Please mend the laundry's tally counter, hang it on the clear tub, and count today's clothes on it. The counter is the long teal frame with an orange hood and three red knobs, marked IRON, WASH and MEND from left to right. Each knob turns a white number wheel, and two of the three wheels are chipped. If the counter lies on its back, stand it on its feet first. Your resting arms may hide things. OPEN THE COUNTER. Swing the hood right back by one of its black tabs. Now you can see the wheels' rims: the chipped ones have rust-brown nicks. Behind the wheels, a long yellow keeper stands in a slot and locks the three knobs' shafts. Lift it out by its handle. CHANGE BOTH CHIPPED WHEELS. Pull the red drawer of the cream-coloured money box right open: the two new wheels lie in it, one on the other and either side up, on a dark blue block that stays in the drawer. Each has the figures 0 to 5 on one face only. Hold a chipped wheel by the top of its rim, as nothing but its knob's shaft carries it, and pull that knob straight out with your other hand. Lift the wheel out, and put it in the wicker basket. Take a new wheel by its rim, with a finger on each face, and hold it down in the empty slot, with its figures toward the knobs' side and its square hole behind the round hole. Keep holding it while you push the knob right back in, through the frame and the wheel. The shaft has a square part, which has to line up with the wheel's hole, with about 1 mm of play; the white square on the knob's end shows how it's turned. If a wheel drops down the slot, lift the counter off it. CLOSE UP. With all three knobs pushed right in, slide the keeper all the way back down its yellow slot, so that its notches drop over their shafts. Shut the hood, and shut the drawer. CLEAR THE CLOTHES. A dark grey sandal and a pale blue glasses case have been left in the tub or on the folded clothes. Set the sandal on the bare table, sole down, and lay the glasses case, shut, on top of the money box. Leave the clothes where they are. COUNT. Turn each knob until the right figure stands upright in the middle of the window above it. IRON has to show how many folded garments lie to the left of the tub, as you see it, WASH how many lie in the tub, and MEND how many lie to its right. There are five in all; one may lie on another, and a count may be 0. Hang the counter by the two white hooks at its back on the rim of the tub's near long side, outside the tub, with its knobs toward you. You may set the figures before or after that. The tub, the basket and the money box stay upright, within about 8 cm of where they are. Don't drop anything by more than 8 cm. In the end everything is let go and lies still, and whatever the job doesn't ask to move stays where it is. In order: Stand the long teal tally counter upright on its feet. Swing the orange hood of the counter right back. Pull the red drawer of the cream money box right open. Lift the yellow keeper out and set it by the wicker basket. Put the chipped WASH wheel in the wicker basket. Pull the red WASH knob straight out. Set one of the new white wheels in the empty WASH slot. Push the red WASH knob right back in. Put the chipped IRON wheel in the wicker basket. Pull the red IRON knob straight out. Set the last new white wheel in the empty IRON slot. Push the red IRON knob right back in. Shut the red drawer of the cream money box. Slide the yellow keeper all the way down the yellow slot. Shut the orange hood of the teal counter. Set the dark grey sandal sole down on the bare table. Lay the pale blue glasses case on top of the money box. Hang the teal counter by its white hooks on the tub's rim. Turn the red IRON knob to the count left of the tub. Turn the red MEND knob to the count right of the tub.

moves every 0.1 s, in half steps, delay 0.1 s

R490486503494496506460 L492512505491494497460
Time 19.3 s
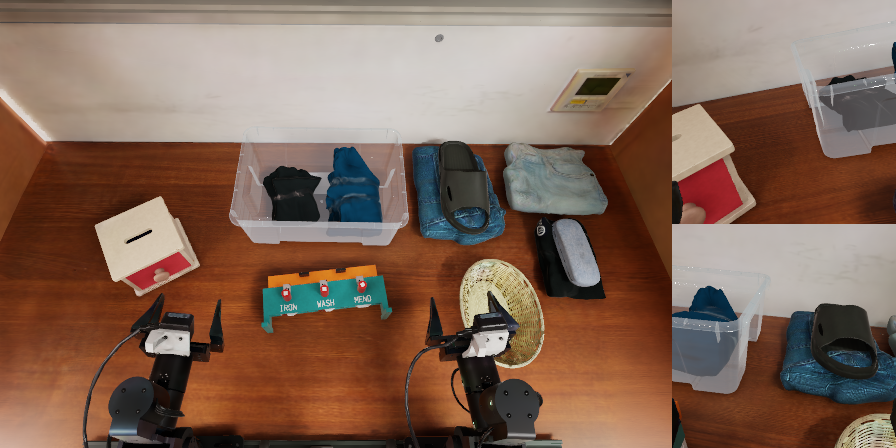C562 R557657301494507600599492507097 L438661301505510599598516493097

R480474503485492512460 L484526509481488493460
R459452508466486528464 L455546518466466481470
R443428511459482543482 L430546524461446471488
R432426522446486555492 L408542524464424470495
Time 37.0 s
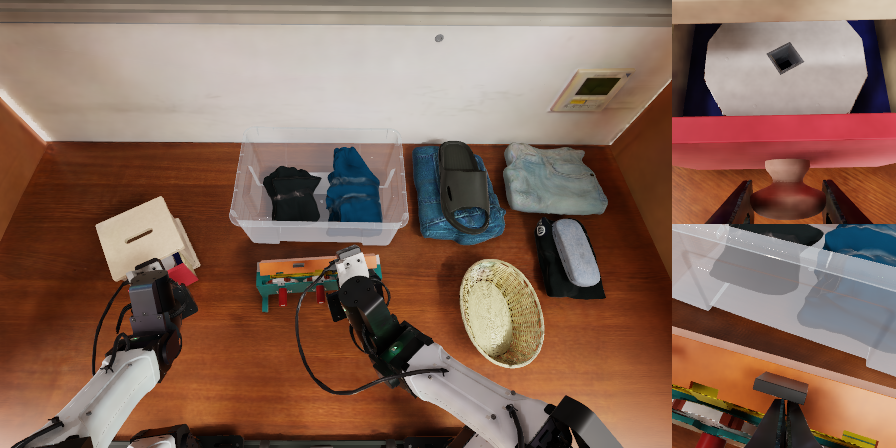C562 R504672323471554579593498536000 L414692312466572560587500550032

R488486545481500500500 L531498450
R491506542478498496500 L528500453
R492518540477498494500 L523502455502498501490
R492526533475498493500 L513502469
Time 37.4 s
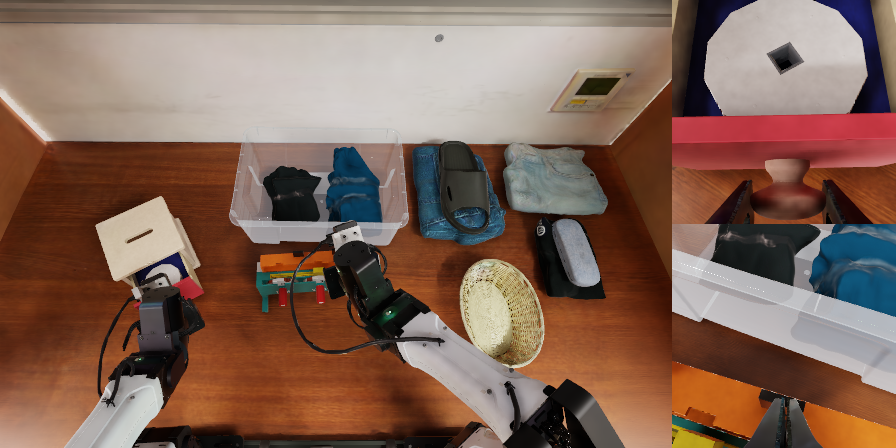C562 R503672330473564572594499535000 L418692305466573560587500550032

R492534527475496493500 L507502481
R494538517479496494500 L504502489
R496542511481496495500 L503502491
R495528502489496496500 L503502491
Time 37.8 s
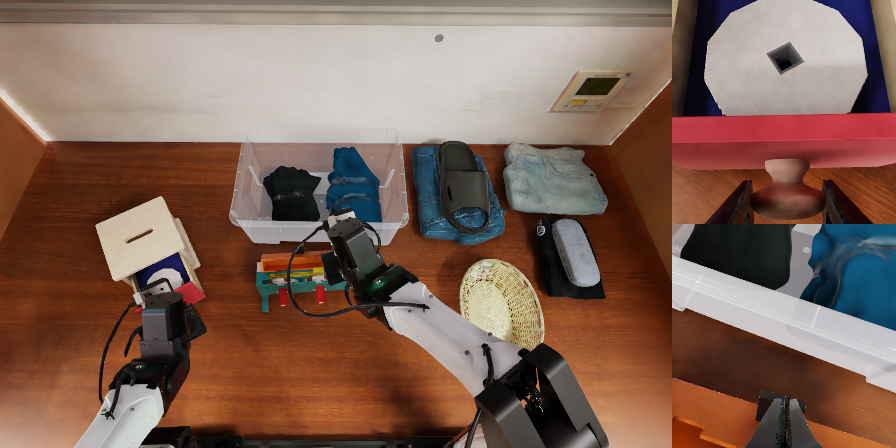C562 R503678335476573563593500536000 L419692303466573560587500550032

R496512501494498498500 L501500492
R495490485496496499500 L499500496
R494472475497494501500
R487454455
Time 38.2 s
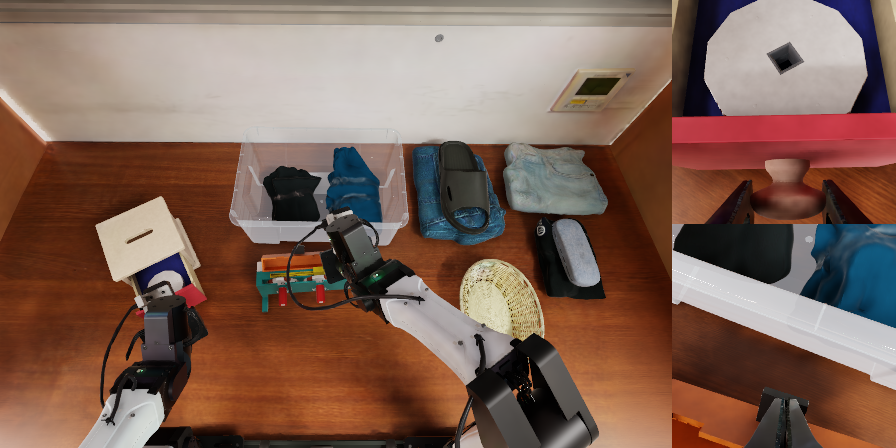C562 R503678334476576561593500537000 L419692302466572560587500550032

R482438438503498503500
R478444449505500504500
R480452444507510505540
R485466435506520500540
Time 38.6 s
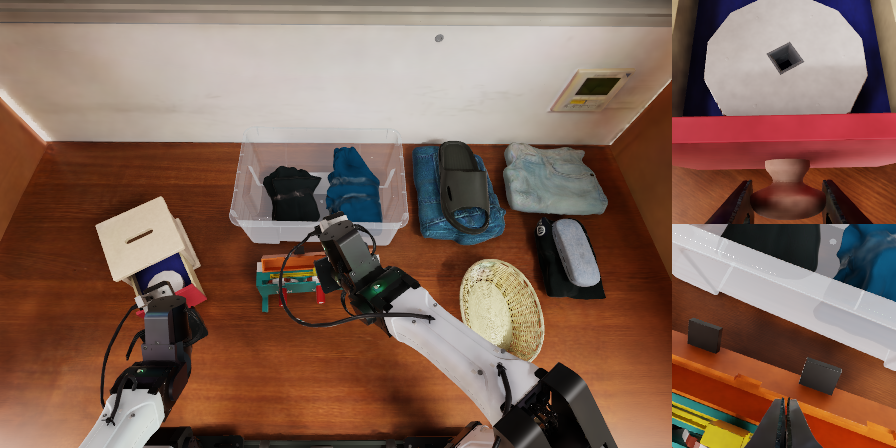C562 R498670325473574561592501539028 L419692302466572560587500550032

R479464422508526501535
R496474446506526500513
R509480452506532500506
R514482454506534500500
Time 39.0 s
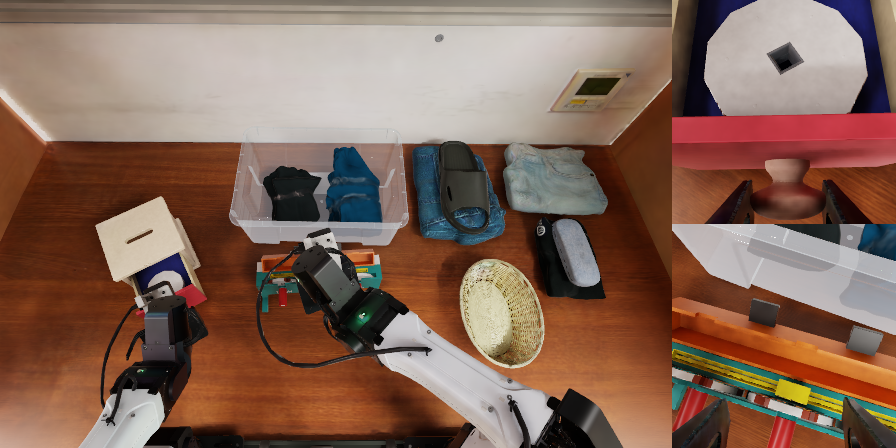C562 R494667317477573564594501533051 L419692302466572560587500550032

R507472451509532503500
R510468461511530504500
R510468472511528504500
R511468483511524504500
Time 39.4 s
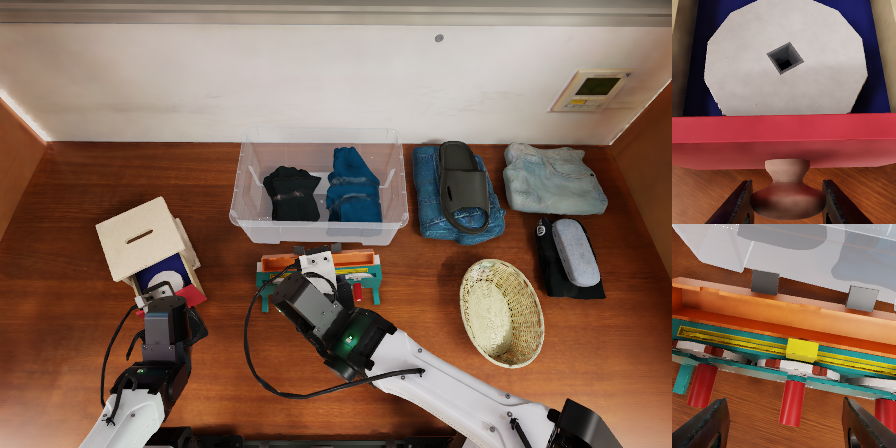C562 R493666309485573567597499523051 L419692302466572560587500550032

R509464486511522506500
R511466487511520504500
R510468484511520504500
R510468484511520504500
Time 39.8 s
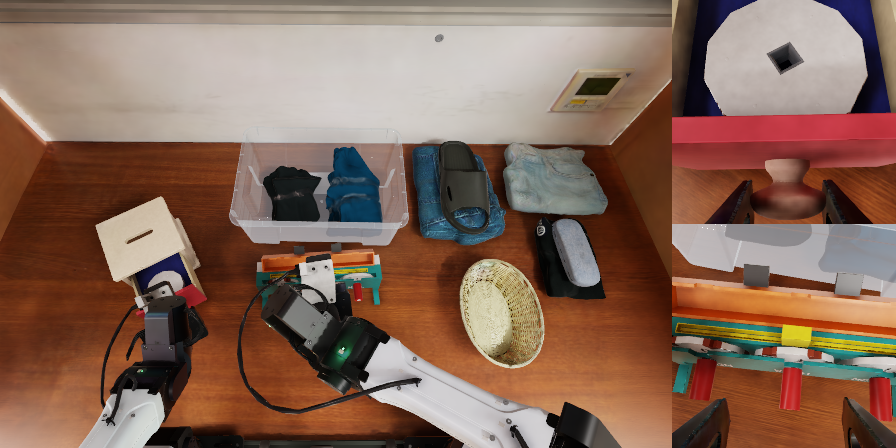C562 R493665306490572569599498516051 L419692302465572560587500550032

R512468485511520504500
R510470489511520504500
R509472493509516503500
R507476498509512503500
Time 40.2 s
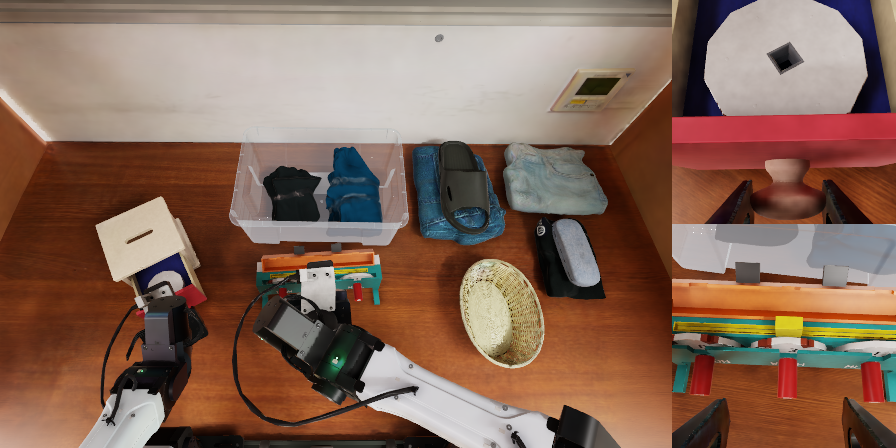C562 R494663304494570571600499509051 L419692302465572560587500550032

R506480500508508503500
R507484498506506500500
R505486498506504500500
R504486499506504500500
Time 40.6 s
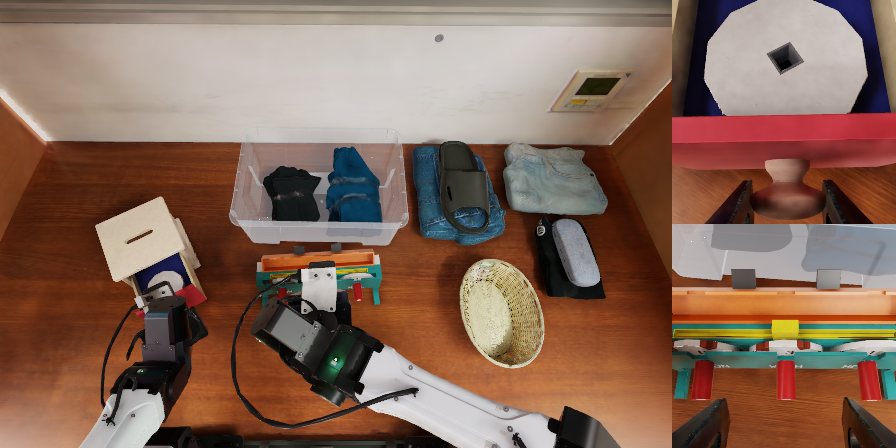C562 R495662304496570572600499507051 L419692302465572560586500550032

R504488499
R503490499
R501492498
R500494500
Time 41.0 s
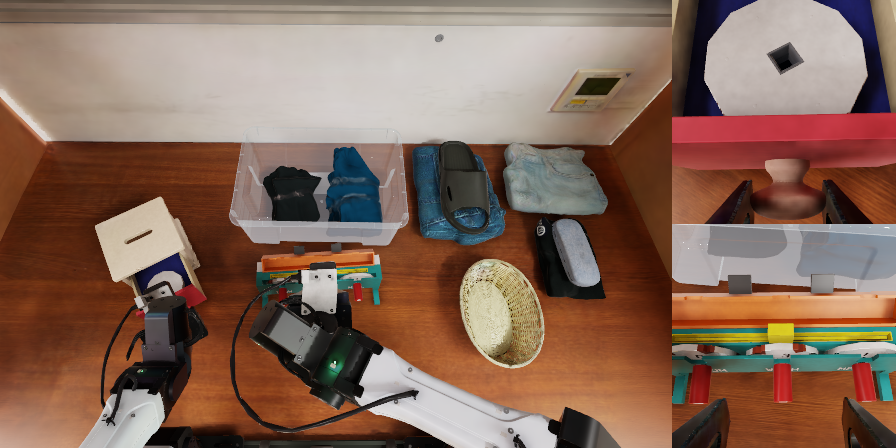C562 R495661304497568573600499506051 L419692302465572560586500550032

hold
hold
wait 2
R504518508
R508534518501500496500
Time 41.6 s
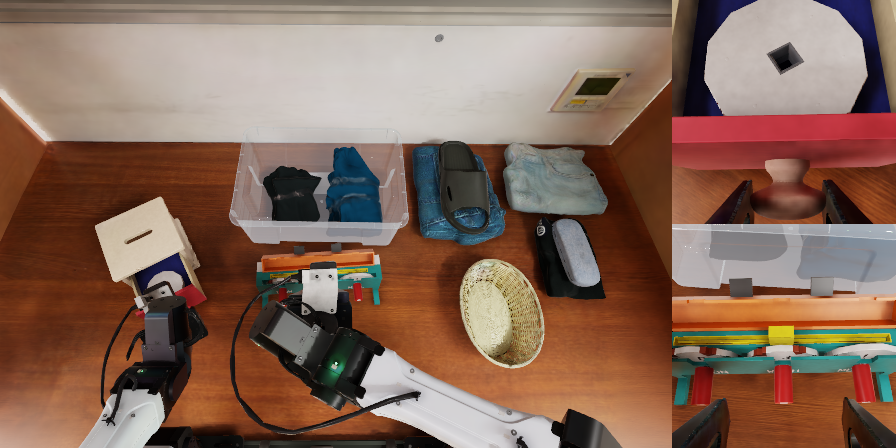C562 R495660304496567574600500506051 L419692302465572560586500550032

R508554531504500495500
R516576538504500489500
R515588541505498485500
R515592540504498482500
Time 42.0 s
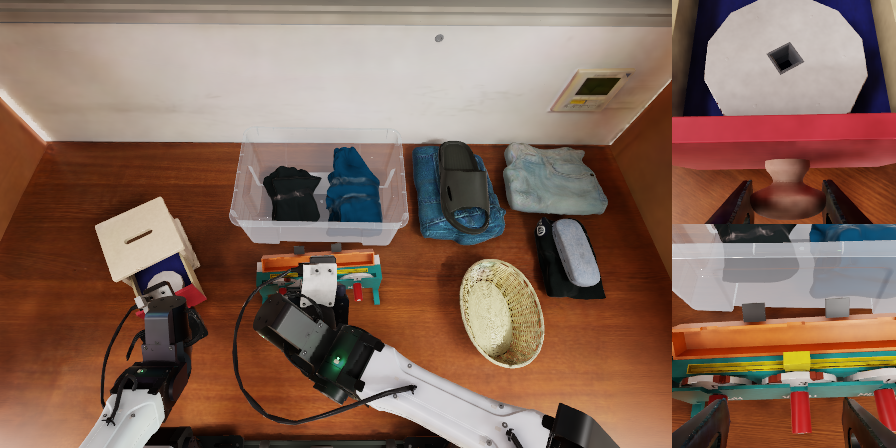C562 R492663311492561579600507505051 L419692302465572560586500550032

R518578526500498481500
R520568522499498480500
R515560523501498485500
R516560521501498485500
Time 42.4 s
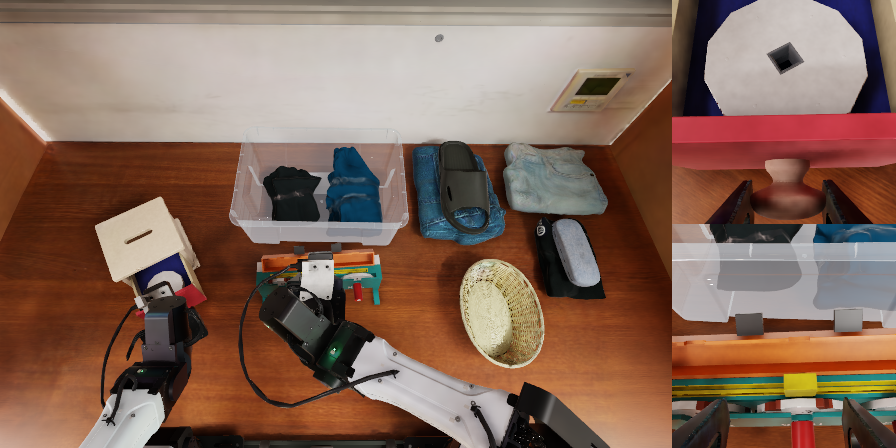C562 R491668316491557582600506506051 L419692302465572560586500550032

R520564516497498484500
R521560514495500485500
R519558513494500487500
R517554506494500487500
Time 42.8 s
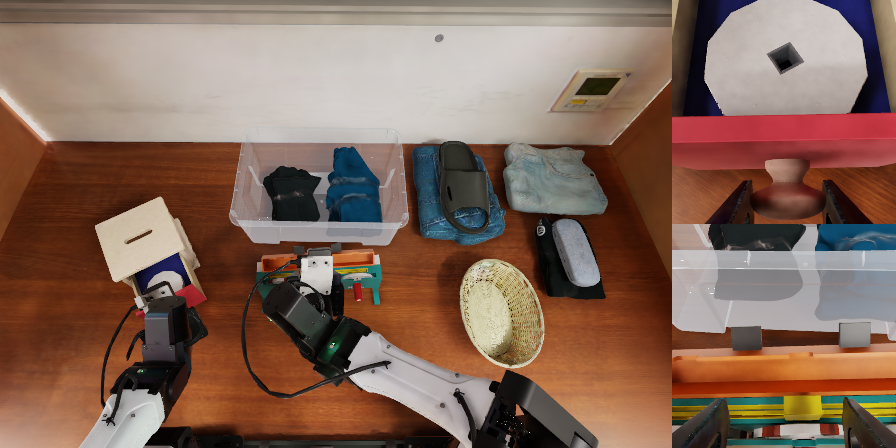C562 R491671319492556583600505506051 L419692302465572560586500550032

R515552505493498489500
R514554507493498489500
R514556509493498489500
R513556505491498488500
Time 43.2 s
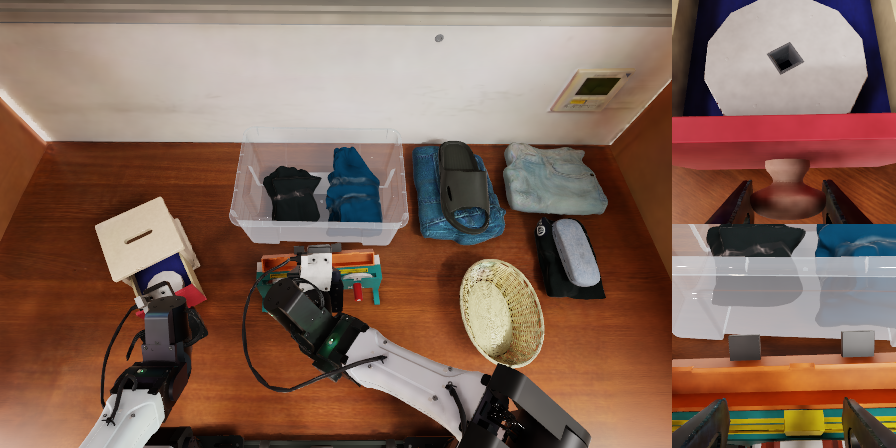C562 R491672321493554584600504506051 L419692302465572560586500550032

R515552499491498490500
R514546497491498490500
R514544497492496493500
R512546496492496493500
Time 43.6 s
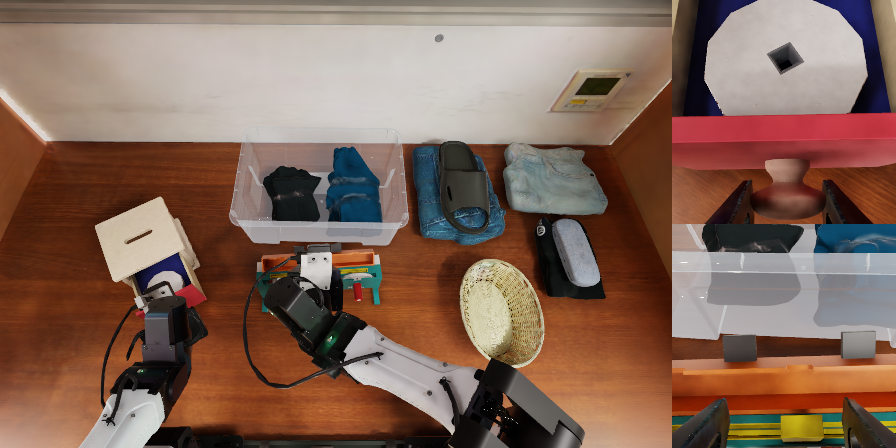C562 R491673322493555583600504506051 L419692302465572560586500550032

R512546496491496490500
R510540495491498490500
R506524496495498496500
R503512497
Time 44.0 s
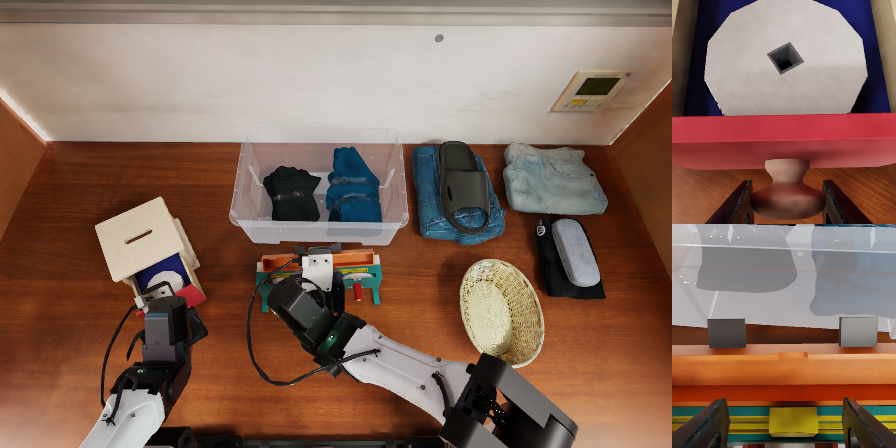C562 R493678322494558582600500507051 L419692302465572560586500550032

R503506499
hold
hold
R502498501
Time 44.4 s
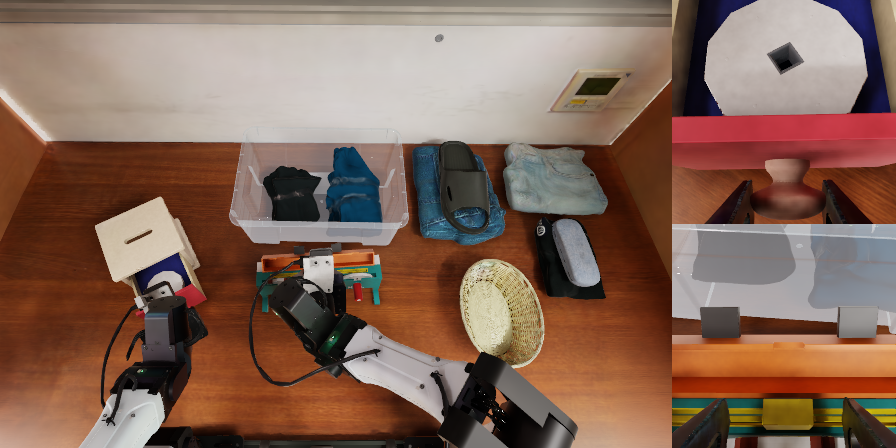C562 R493679321494558581600500507051 L419692302465572560586500550032

R504500501
R504498501500500500460
R502496501502500501460
R499484502501500503480
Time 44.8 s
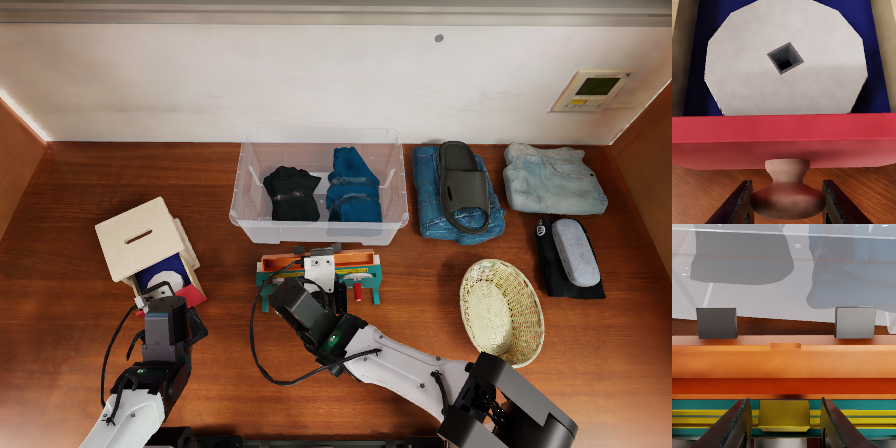C562 R493679322494558581600500507022 L419692302465572560586500550032

R497472501501500503489
R497460501501500503489
R497448503503500503489
R492436504504500506490
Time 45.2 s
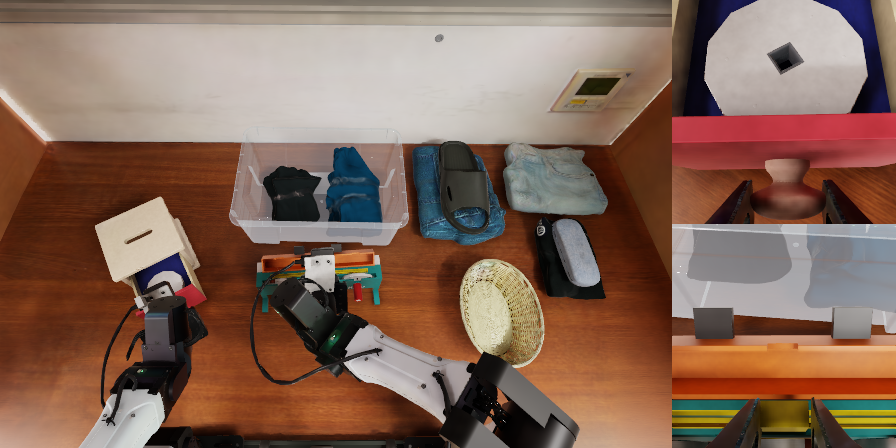C562 R494678321495560580600499507022 L419692302465572560586500550032

R492426505506500506490
R494414506508502507490
R494408506508502507490
R493418508508502507490
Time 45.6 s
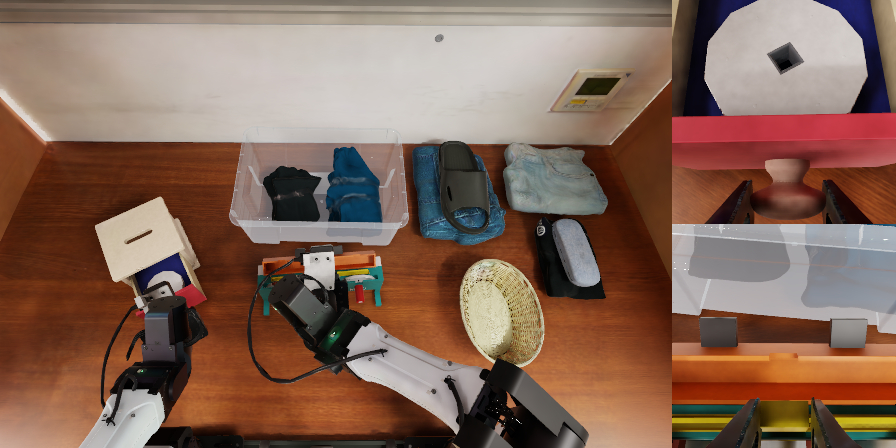C562 R494674320496562578600497508022 L419692302465572560586500550032

R493432508510502508490
R493446508510502508490
R494450506510502508490
R494450506510502508490
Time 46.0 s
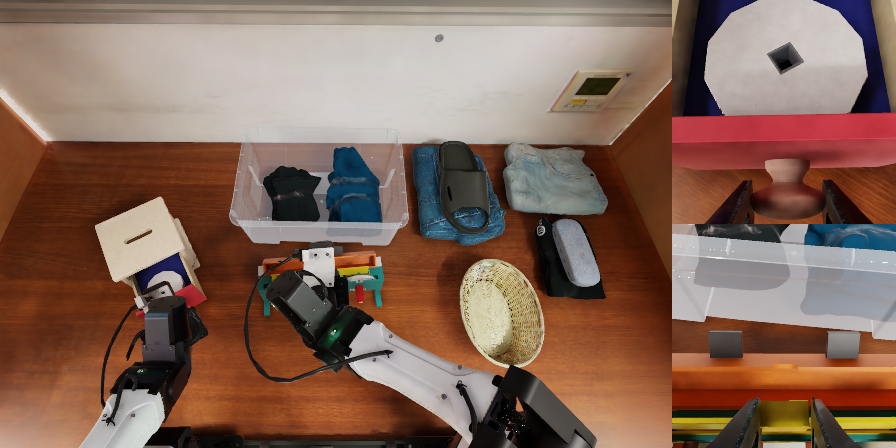C562 R494672321495562579600497508022 L419692302465572560586500550032

R495452507510502508490
R495456509508502507490
R498472506505502504490
R499490502
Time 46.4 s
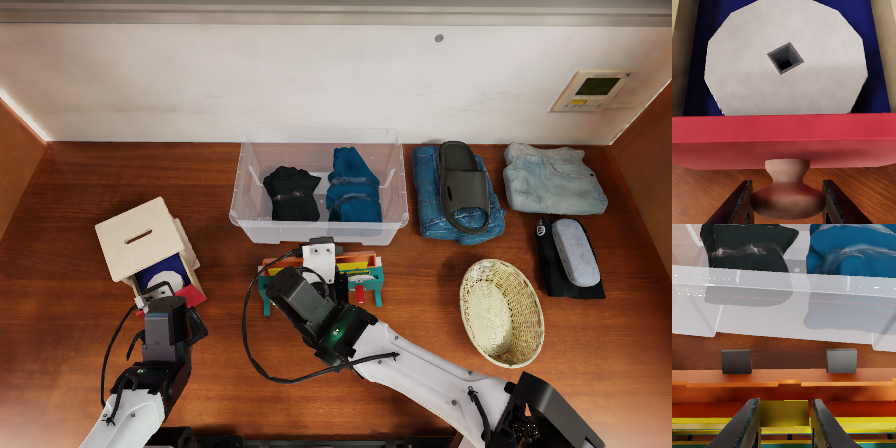C562 R493666322494559581600501508022 L419692302465572560586500550032

hold
hold
hold
hold
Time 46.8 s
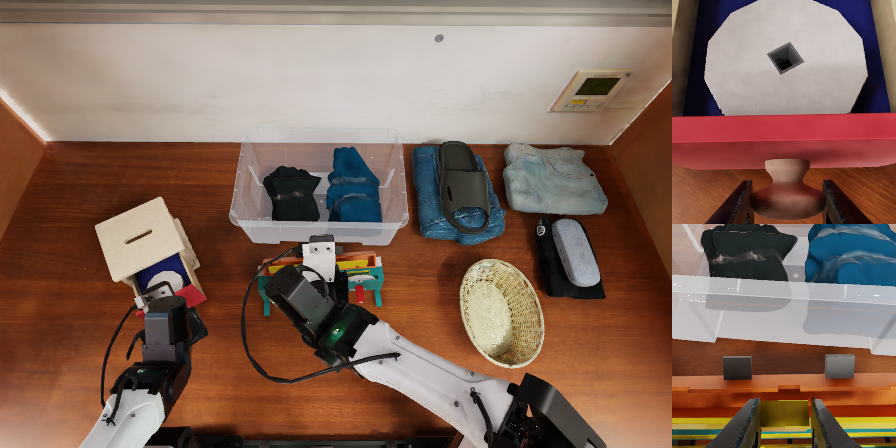C562 R493665322494558581600500507022 L419692302465572560586500550032

R497470503503502503490 L500500500500500500515
R491436507505502508490 L500500500500500500515
R505426508501498498490 L503500499500500500510
R524432504493494483490 L510504502
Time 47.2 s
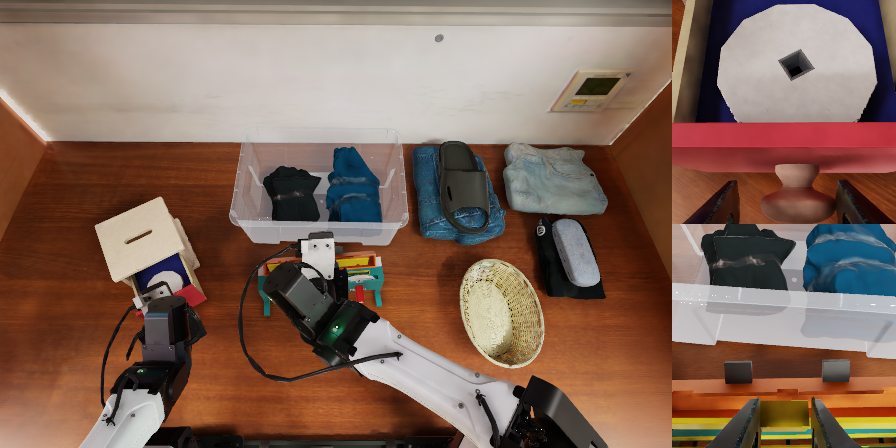C562 R493659322495558581600499507022 L418692302462571559585502553045

R554482492476482455490 L512504502499504496500
R573524486464472436490 L512504502500504494500
R582552472450460427490 L510504502499504496500
R582558462442452426490 L510504502499504496500
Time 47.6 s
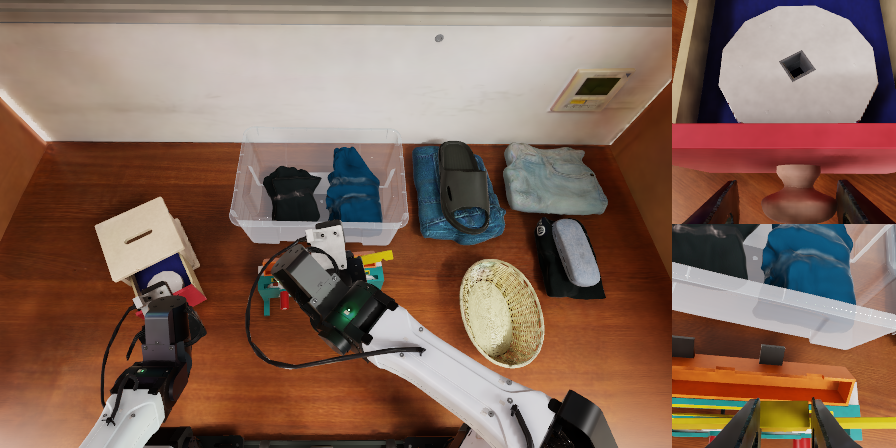C562 R508659319511572568593469518022 L418692302462571559585502552045

R584562450433446431490 L508504501
R585566441426444435490 L504502499
R585572429417442442490
R582574419412442449490
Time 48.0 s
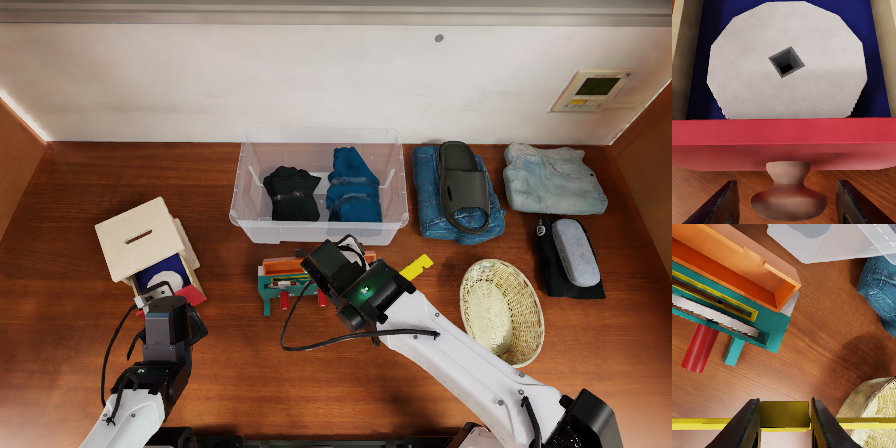C562 R526666308530586542568450554022 L419692303464572560586500551045

R583576405400440458490
R588578385390440463490
R579598382393446472490
R564612387399452480490
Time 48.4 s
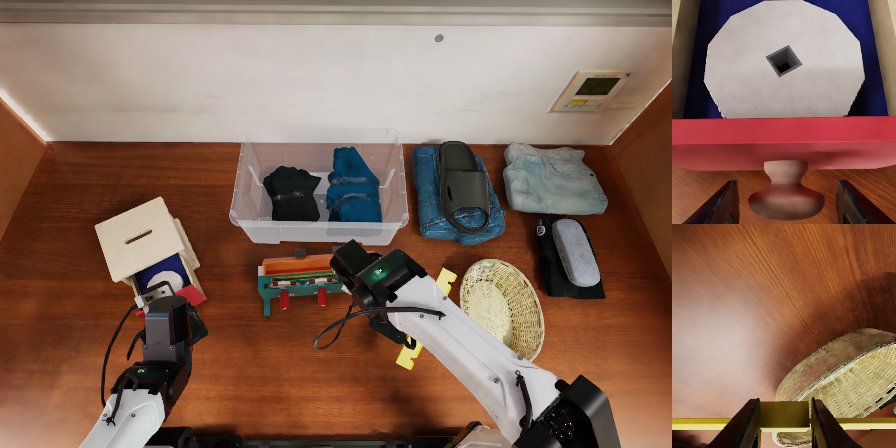C562 R542677293545589504537477590022 L419692303465572560586500551045

R539628416427466491490
R518634445450478497490
R503608467471490502490
R505582470478496503490
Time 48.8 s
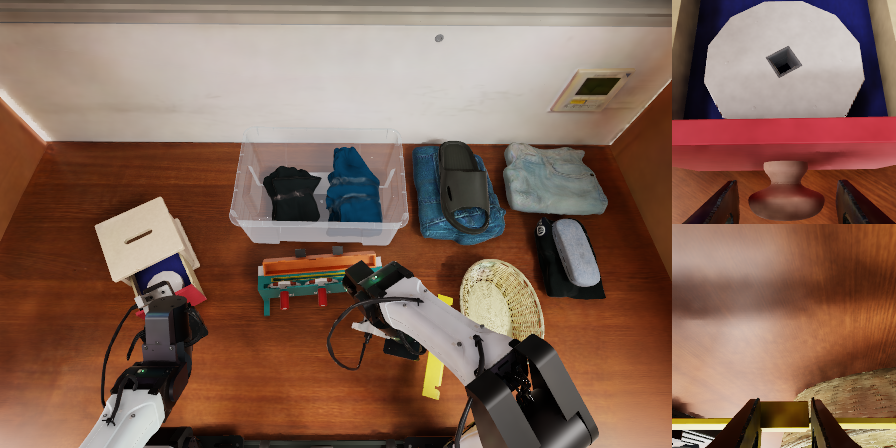C562 R545693288549587494525493597022 L419692303465572560586500551045

R503560474484500503490 L501498503502500501500
R503556475487502502490 L502496507504502499500
R506544470485502501490 L506474500
R507534469485502501490 L515452495506502500500
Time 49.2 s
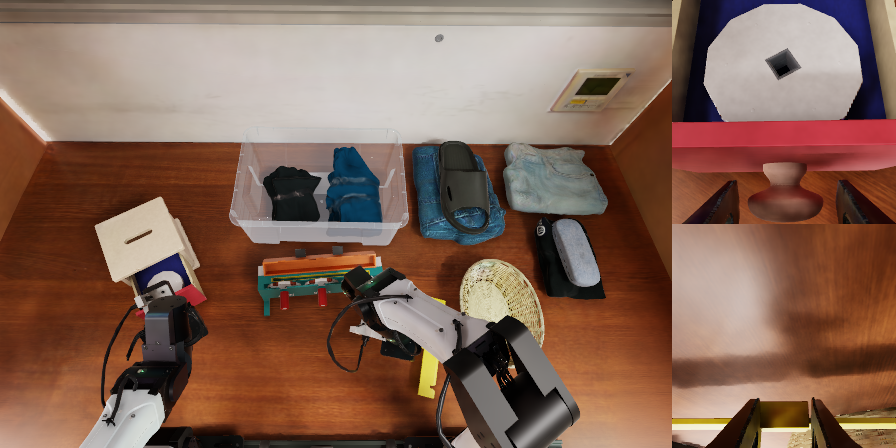C562 R544698289547588494524494597022 L419691302465572560586500551045

R507526469485502501490 L523432489507504498500
R507524469485502499490 L528422487509502499500
R506526472487502500515 L546424502505506504500
R504528476489504502515 L563424521504508506500
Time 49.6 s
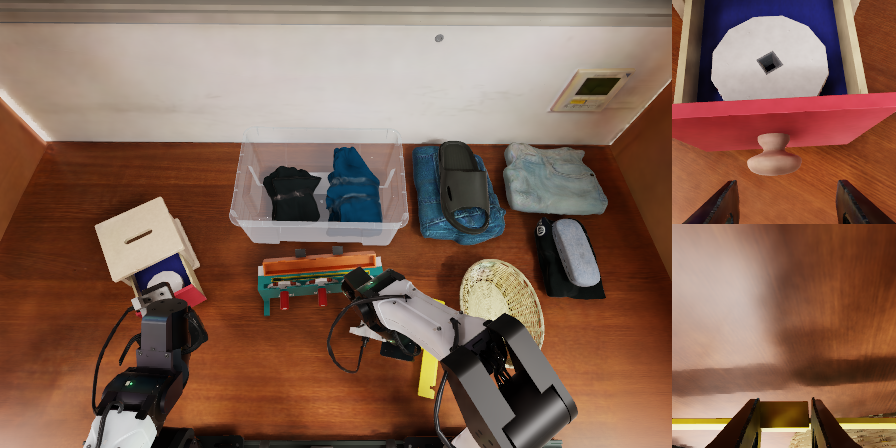C562 R545699288548588493524495597025 L426681299469572562589500545045

R500498483492502504511 L588424540507512511500
R497470490496502505500 L604434548510512514500
R492422499498502506500 L621454542515512516500
R482382515505502510500 L627470531519510518500
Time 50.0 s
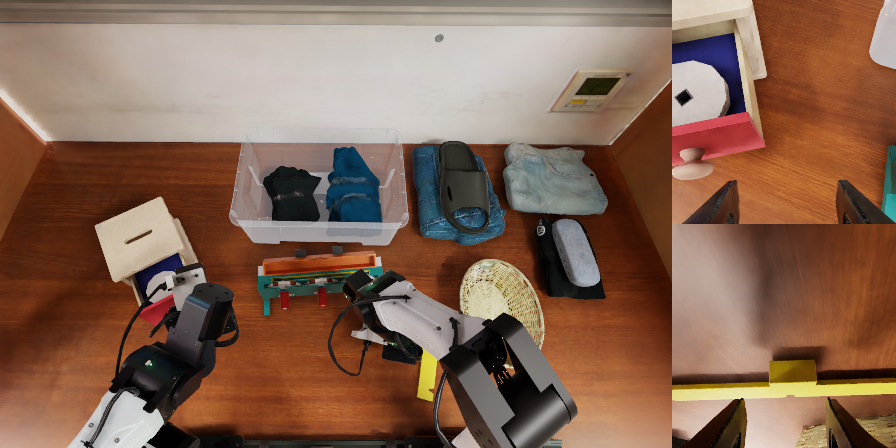C562 R546695286549586489524498597035 L446670306476569568595504530045

R443372541506500530484 L629496515524510515500
R413380554503498544484 L630510504529510513500
R387402559498492559492 L626530488533510510500
R376418555491486565500 L623540476536510507500
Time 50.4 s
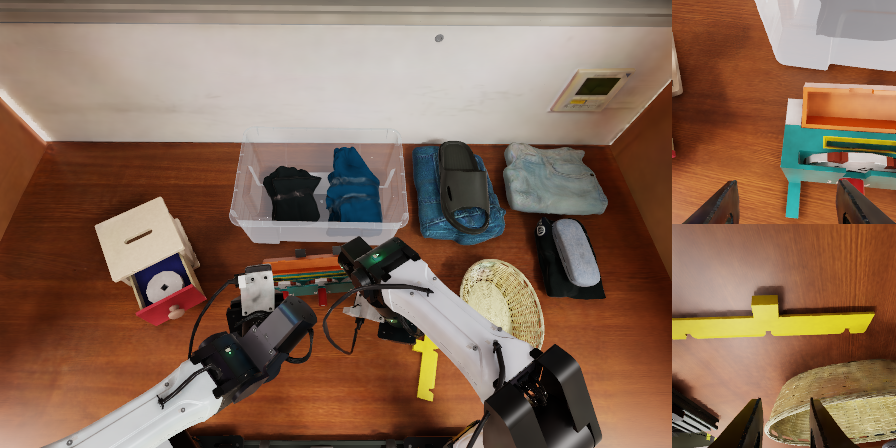C562 R535672296533594497523495597020 L472673306482561578598508516045

R363458555487478572500 L612548466538510501500
R352492557485472576500 L600552458537508498500
R347530560489466579500 L565542462530504498500
R343550563496462582500 L538532471527498497500
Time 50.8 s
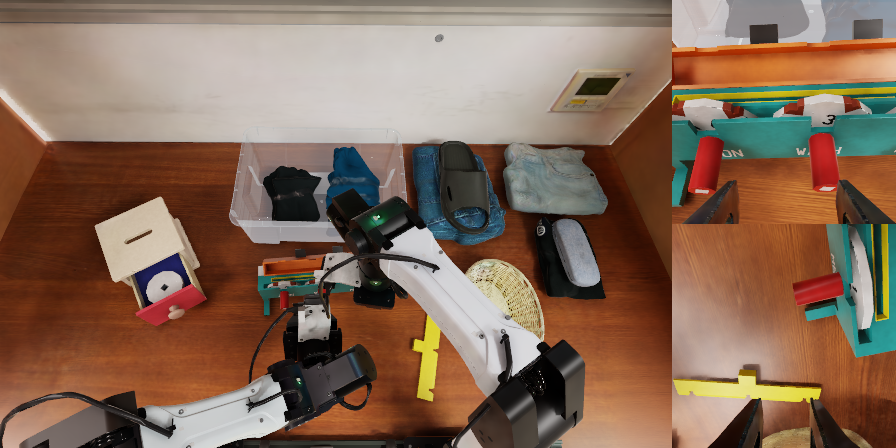C562 R514667308498600500512501599020 L494682300493547588600503506045

R368546548499462572500 L509514486520494499500
R392536529498466559500 L492510493514494503500
R434528502493476538500 L487504500509494503500
R465526485486484521500 L488506498507496505500
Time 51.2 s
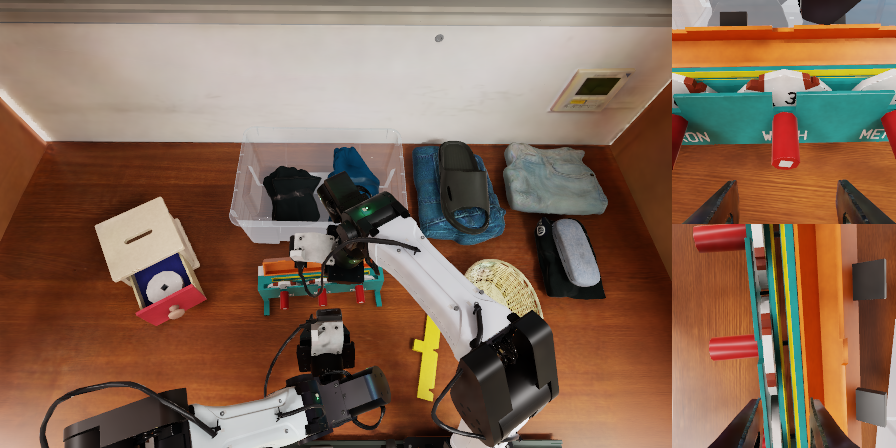C562 R496671319466594505496494600020 L497682299494541591600499507045

R484524479486492510500 L488510498504498506500
R491522484487494506500 L489510496504498506500
R492522487488496504500 L489510496502498507500
R494522487490498505500 L491508497
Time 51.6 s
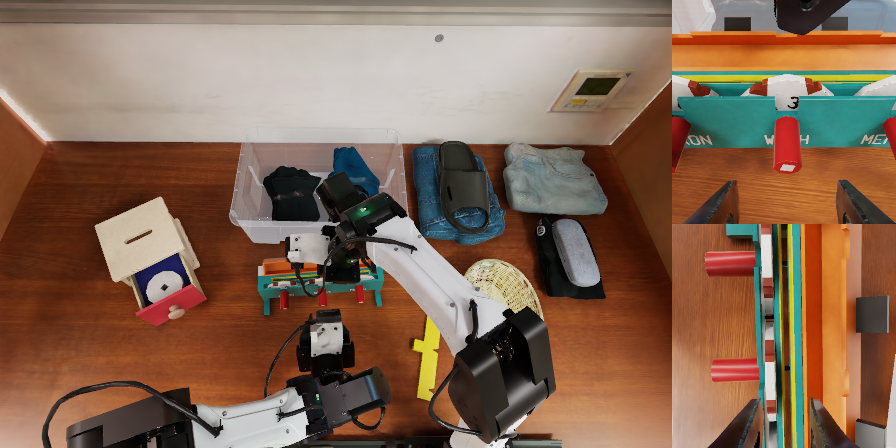C562 R495672318464593502493496600020 L496683299493540591600500508045

R496518488490500503500 L492506497
R498510493495500502500 L496504499
R498504499 L496504499
hold
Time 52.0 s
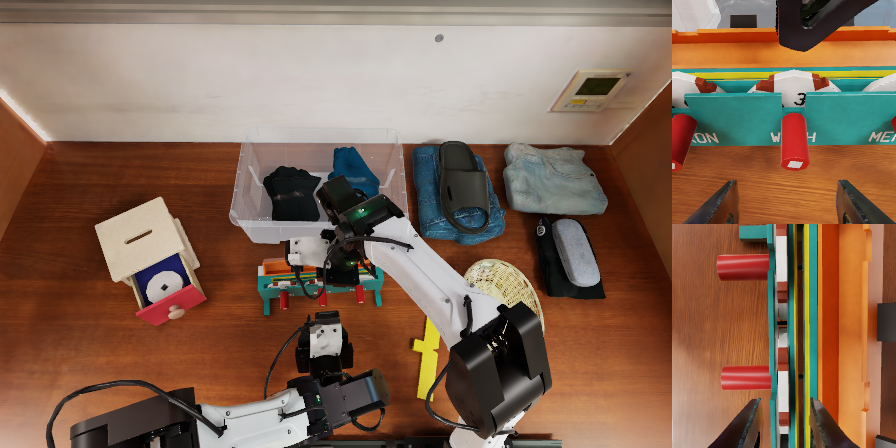C562 R494674316462593498492499600020 L495683299492539592600501509045

hold
hold
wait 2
R501510498 L495506502501500492500
R503518497498500499500 L489514502500500483500
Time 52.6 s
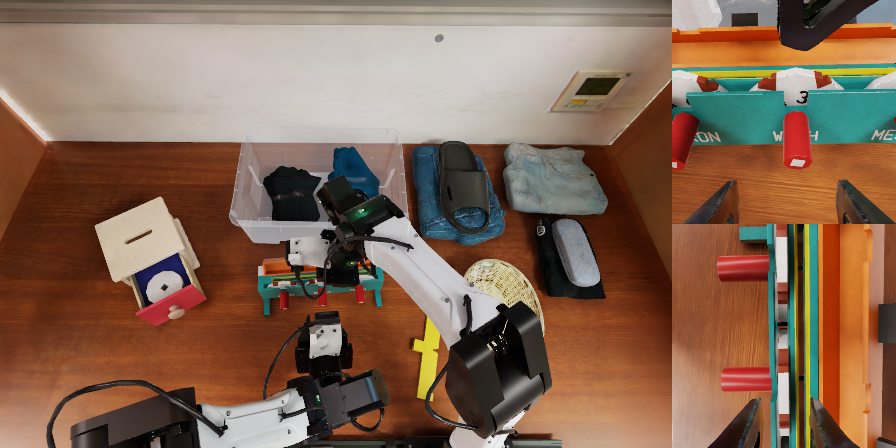C562 R494674317462592498492499600020 L495684298492539592600500509045

R504522495 L490518505499500472500
R503520499 L497516509500502464500
R501520498499500502500 L500512513501502456500
R501522498 L499514515499502455500
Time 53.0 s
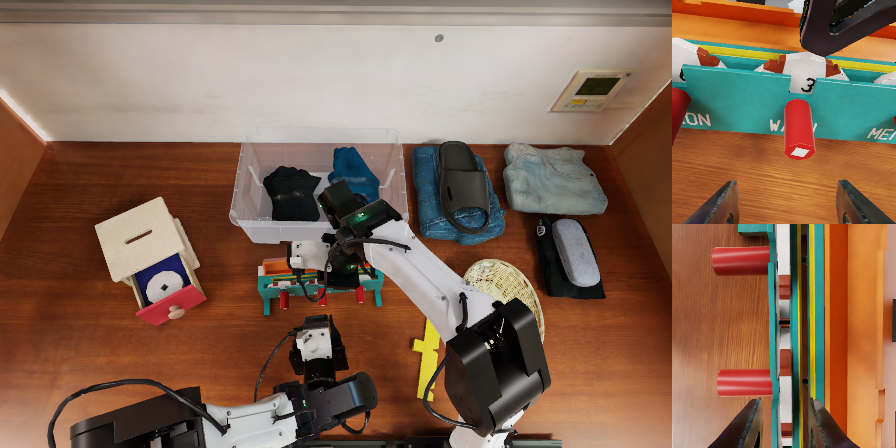C562 R494678316462592497493500600020 L494687299500537593597479509045

R499520497499498504500 L502514518499504457500
R497518501 L507516522499504457500
R498510499 L506516525496504471500
R498504499 L504514525495504485500
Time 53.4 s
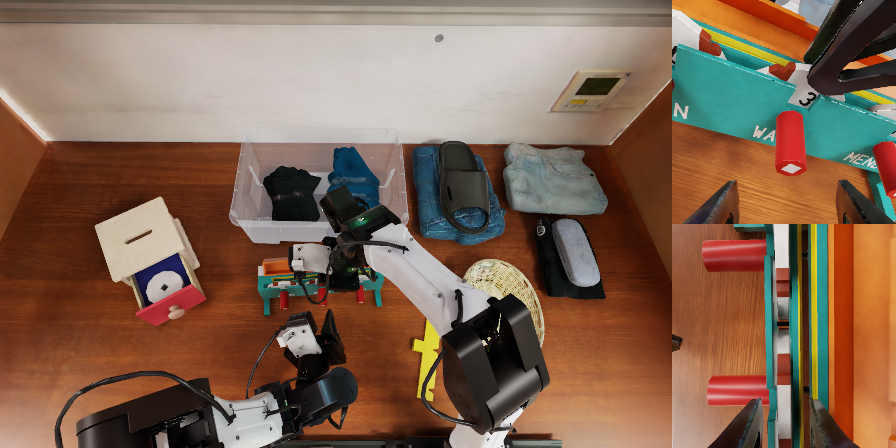C562 R494682316461592497492500600020 L494688302509534594589455508045

L508504524498504489500
L508502518498504493500
L507504517497506497500
L508500520498506499500
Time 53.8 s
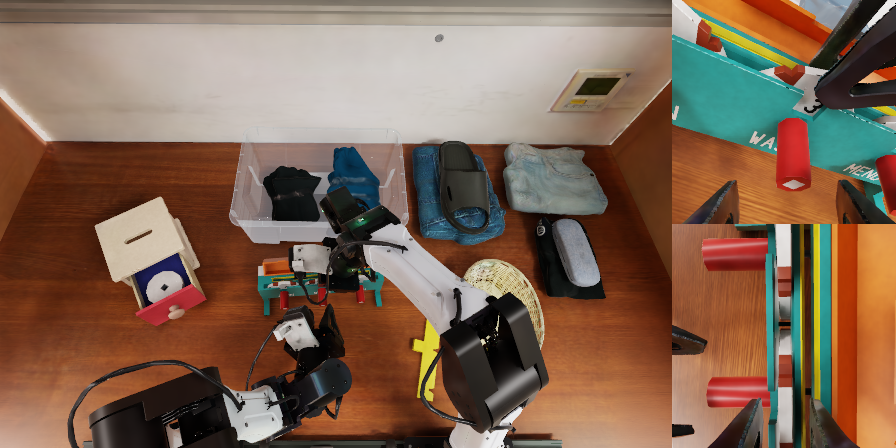C562 R494682316461592496492501600020 L495689304511534593586450508045

L507500522498506499500
L510500520500506500500
L511498517500506500500
L509498512
